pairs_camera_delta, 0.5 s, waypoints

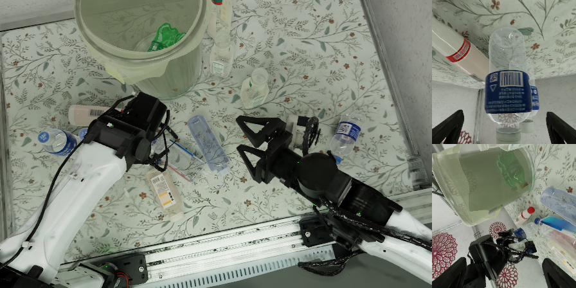R 56 -15 558, -71 -52 47, 8 60 79, 87. L -266 -10 649, -64 -10 76, -37 91 -19, 90. Camera 771, 0 -17 -98

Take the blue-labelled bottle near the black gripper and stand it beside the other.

R: position x=+0 y=+0 z=+0 rotation rx=+0.0 ry=+0.1 rz=-0.1 grip=+1 | L: position x=+10 y=+1 z=-28 rotation rx=+0.5 ry=+0.3 rz=-0.7 grip=+1
